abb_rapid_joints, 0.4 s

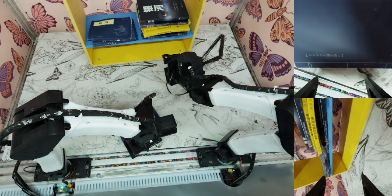R joints 34 76 34 18 12 94, 349 -113 154, 86 32 -39, -37 -14 -92, 58. L joints -79 105 64 -51 -2 -106, 61 3 17, 2 2 -100, 45 -89 -1, 79. Camera -115 2 710, 49 -4 -87, -8 -100 0
T_ROB_R: MoveAbsJ [33.5,76.0,34.0,18.4,12.4,94.3], vmax, fine, tool0;
T_ROB_R: g_MoveTo 58.5;
T_ROB_L: MoveAbsJ [-79.4,104.5,64.4,-51.1,-1.8,-106.0], vmax, fine, tool0;
T_ROB_L: g_MoveTo 78.9;

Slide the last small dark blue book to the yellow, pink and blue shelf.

T_ROB_R: MoveAbsJ [33.4,76.0,34.0,18.6,12.3,94.3], vmax, fine, tool0;
T_ROB_R: g_MoveTo 58.2;
T_ROB_L: MoveAbsJ [-78.3,106.8,67.7,-51.7,-2.0,-104.3], vmax, fine, tool0;
T_ROB_L: g_MoveTo 79.3;
